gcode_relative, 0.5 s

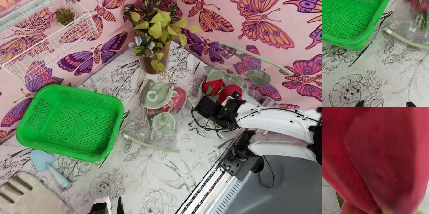R 165 -373 26, 13 -51 -85, -99 -12 -8, 13. L 220 138 192, 66 -51 -56, -61 -79 0, 36. Camera 163 7 749, 27 -29 -92, -73 -69 1

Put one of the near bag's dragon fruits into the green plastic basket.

T1 G91 G1 X-3.8 Y19.2 Z20.3 A4.2 B0.4 C0.2 S0.0
T2 G91 G1 X0.0 Y0.0 Z0.0 A0.0 B0.0 C0.0 S36.0
